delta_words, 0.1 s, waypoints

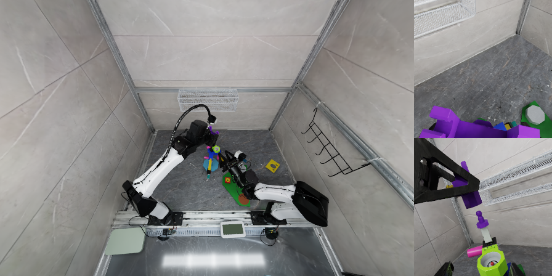R 95 606 396, -51 -27 82, 75 33 58, 53. L 33 525 478, 50 48 73, 82 2 -58, 69. Camera 910, 0 76 65, 100 0 0

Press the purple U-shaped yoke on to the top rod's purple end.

R right 0 tipaway 0 open 1 L right 3 down 7 away 2 tipnear 1 tipleft 1 close 41
